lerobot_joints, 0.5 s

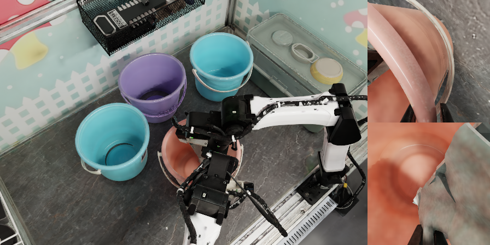R joints 50 108 98 -72 6 14, 265 -20 145, 18 5 -98, 58 -81 7, 9. L joints -57 73 65 -55 -9 74, 193 67 171, 39 -29 -87, -70 53 -49, 19. Camera 7 286 962, 41 -32 -86, -62 -79 0
{"right_j1.pos": 49.8, "right_j2.pos": 107.7, "right_j3.pos": 98.5, "right_j4.pos": -72.4, "right_j5.pos": 5.8, "right_j6.pos": 13.8, "right_grip.pos": 9, "left_j1.pos": -57.0, "left_j2.pos": 73.1, "left_j3.pos": 64.9, "left_j4.pos": -54.7, "left_j5.pos": -9.5, "left_j6.pos": 73.6, "left_grip.pos": 20}

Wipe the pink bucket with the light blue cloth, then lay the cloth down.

{"right_j1.pos": 48.3, "right_j2.pos": 107.3, "right_j3.pos": 106.6, "right_j4.pos": -80.7, "right_j5.pos": 5.1, "right_j6.pos": 12.0, "right_grip.pos": 0, "left_j1.pos": -56.7, "left_j2.pos": 72.8, "left_j3.pos": 64.8, "left_j4.pos": -53.2, "left_j5.pos": -9.9, "left_j6.pos": 73.5, "left_grip.pos": 7}
